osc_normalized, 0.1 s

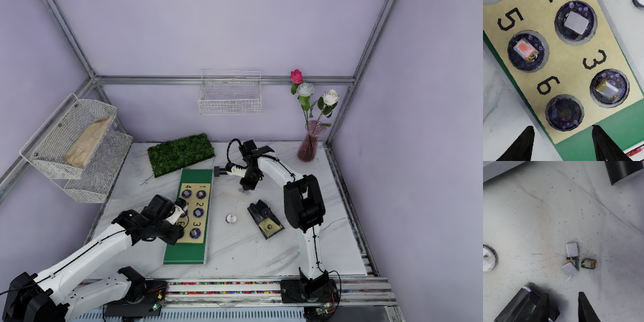R 399 -90 86, 10 22 -97, 91 -40 0, 27. L 192 189 97, 30 -18 -94, -52 -85 -1, 57. Camera -126 -59 897, 63 -1 -77, -1 -100 0

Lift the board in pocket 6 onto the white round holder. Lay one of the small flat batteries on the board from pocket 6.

[0.034, 0.020, -0.038, 0.004, -0.004, 0.036, 0.42, -0.004, 0.002, -0.017, 0.007, 0.013, 0.000, -0.23]
